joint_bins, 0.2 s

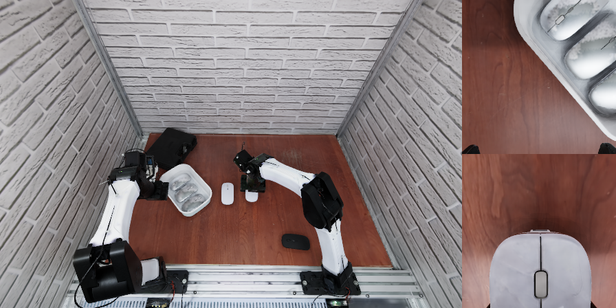R joints 39 122 98 -57 7 41, 357 -41 50, 17 -2 -98, -5 -100 1, 56. L joints 12 74 63 -61 4 10, 273 351 152, 30 1 -95, 2 -100 0, 87. Camera -118 60 881, 63 -1 -77, 0 -100 1

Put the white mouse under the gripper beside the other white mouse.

128 130 126 132 128 125 136 127 128 128 128 127 128 240
